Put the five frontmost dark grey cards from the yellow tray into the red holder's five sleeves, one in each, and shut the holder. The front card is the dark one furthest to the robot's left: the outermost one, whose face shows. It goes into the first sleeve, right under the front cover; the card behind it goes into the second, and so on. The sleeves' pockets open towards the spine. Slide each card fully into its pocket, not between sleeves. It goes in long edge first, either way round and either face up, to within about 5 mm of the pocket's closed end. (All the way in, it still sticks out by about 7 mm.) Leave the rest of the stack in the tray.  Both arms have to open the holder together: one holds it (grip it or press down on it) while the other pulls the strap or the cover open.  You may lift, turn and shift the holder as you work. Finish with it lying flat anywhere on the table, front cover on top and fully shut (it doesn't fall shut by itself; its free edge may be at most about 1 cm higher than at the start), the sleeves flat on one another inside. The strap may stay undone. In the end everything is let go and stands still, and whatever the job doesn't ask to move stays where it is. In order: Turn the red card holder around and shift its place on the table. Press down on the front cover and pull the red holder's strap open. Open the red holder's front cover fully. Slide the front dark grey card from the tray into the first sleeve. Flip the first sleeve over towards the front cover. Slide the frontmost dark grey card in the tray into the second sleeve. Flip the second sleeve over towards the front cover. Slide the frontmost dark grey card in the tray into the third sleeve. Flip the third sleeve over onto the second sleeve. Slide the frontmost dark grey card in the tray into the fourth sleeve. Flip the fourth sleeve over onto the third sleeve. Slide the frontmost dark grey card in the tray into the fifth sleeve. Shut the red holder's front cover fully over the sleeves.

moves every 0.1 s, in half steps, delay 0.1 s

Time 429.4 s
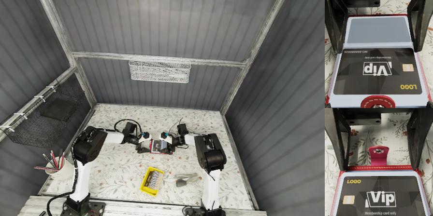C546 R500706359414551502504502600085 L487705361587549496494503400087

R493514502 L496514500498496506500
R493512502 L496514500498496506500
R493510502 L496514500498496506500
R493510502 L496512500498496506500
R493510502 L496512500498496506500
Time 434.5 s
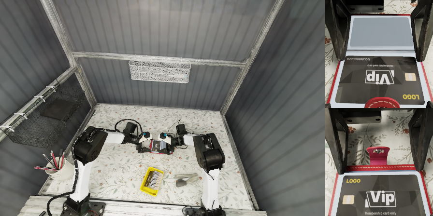C546 R499708360415553503504501600085 L487705362587550498496502400087

L493476497
L498472495
L498466493
L500462494
L504464495
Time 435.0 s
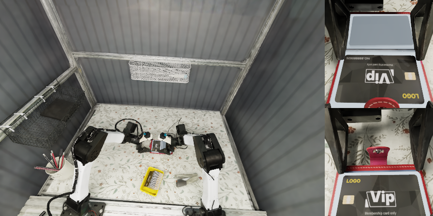C546 R499708360415553503504501600085 L487705362586552498496502400087

L509468495
L513470494
L517470496
L518472498
L522474498
L522476498
L525478497
L525480497498504495500
L525482497498504495500
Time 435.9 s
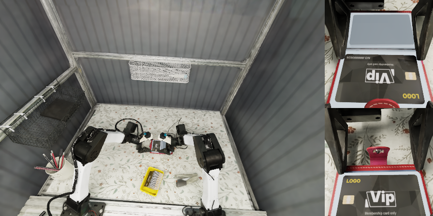C546 R499708360415553503504501600085 L487705362585553498496502400087

L525484497498504495500
L523484496
L525484497
L525484497
L523484496
L523484496
L525484497
L525484497
L523484496
L523484496
L523484496
L523484496
L523484496
L512482496500504496500
L503482497498504495500
L497480497498504495500
L493480497498504495500
L490480494498506495500
L484480496498506495500
L485480494498506495500
L489476496498504495500
